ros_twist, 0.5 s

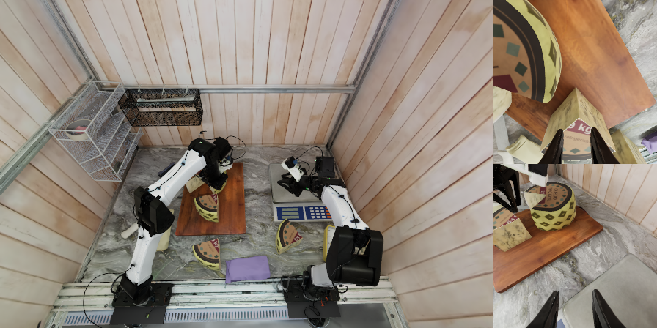R 367 -225 197, 50 71 -50, 82 -58 -1, 31. L 369 49 155, 6 -5 -100, -59 -81 0, 29. Camera -114 -66 890, 63 -2 -77, -2 -100 0

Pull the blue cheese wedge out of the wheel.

right_twist: {linear: {x: 0.000, y: 0.000, z: 0.000}, angular: {x: 0.00, y: 0.00, z: 0.00}}
right_gripper: {position: 0.030}
left_twist: {linear: {x: -0.005, y: -0.003, z: -0.068}, angular: {x: -0.01, y: 0.00, z: -0.02}}
left_gripper: {position: 0.028}
